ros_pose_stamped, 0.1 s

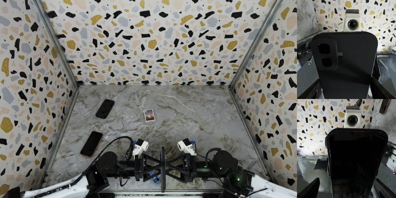R 64 -23 265, 4 100 -5, 1 -5 -100, 87. L 70 13 251, 1 -100 3, 1 3 100, 74. Camera -138 62 889, 65 -1 -76, 0 -100 1
right_pose: {position: {x: 0.0641, y: -0.0234, z: 0.2646}, orientation: {x: -0.723, y: 0.009, z: -0.019, w: 0.690}}
right_gripper: {position: 0.0867}
left_pose: {position: {x: 0.0702, y: 0.0131, z: 0.2514}, orientation: {x: 0.696, y: 0.006, z: -0.003, w: 0.718}}
left_gripper: {position: 0.0740}

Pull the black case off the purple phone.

right_pose: {position: {x: 0.0681, y: -0.0263, z: 0.2572}, orientation: {x: -0.719, y: 0.040, z: -0.030, w: 0.693}}
right_gripper: {position: 0.0878}
left_pose: {position: {x: 0.0698, y: 0.0160, z: 0.2561}, orientation: {x: 0.688, y: 0.003, z: -0.003, w: 0.725}}
left_gripper: {position: 0.0598}
